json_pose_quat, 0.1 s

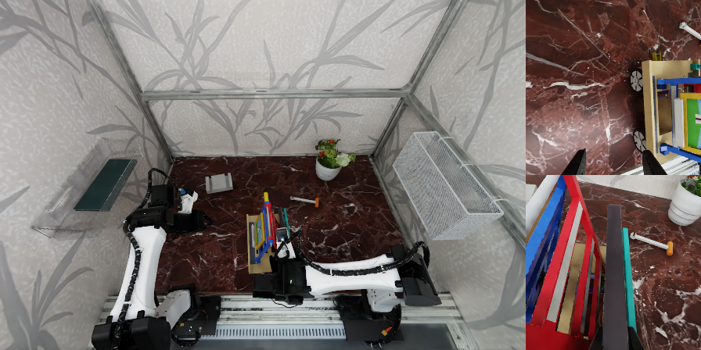R 158 -21 180, 87 -1 -50, 8 -98 17, 14. L 226 258 207, 38 -42 -82, 0 -89 45, 41. Camera -119 46 888, 64 1 -77, 0 -100 -1
{"right": {"position": [0.158, -0.021, 0.180], "rotation": [0.052, 0.862, 0.076, 0.498], "gripper": 0.014}, "left": {"position": [0.226, 0.258, 0.207], "rotation": [0.229, 0.954, 0.044, 0.188], "gripper": 0.041}}

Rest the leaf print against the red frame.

{"right": {"position": [0.158, -0.016, 0.172], "rotation": [0.060, 0.862, 0.075, 0.497], "gripper": 0.000}, "left": {"rotation": [0.229, 0.954, 0.044, 0.187], "gripper": 0.042}}
